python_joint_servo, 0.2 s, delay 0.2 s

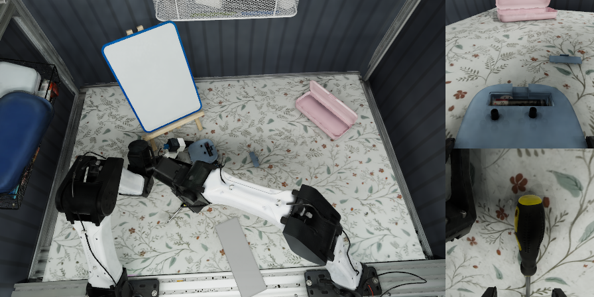R joints 59 126 105 -53 4 103, 254 113 67, 18 20 -96, -67 -69 -27, 37. L joints -8 127 47 57 60 20, 404 101 37, 34 -92 -18, -94 -35 1, 88. Camera 19 10 836, 45 0 -89, -5 -100 -2
right.servo_j([1.034, 2.199, 1.826, -0.925, 0.069, 1.799])
right.gripper.move(0.037)
left.servo_j([-0.139, 2.221, 0.825, 0.994, 1.051, 0.353])
left.gripper.move(0.088)

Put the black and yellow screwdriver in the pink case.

right.servo_j([1.048, 2.212, 1.857, -0.953, 0.055, 1.830])
right.gripper.move(0.038)
left.servo_j([-0.133, 2.220, 0.818, 0.983, 1.055, 0.363])
left.gripper.move(0.078)
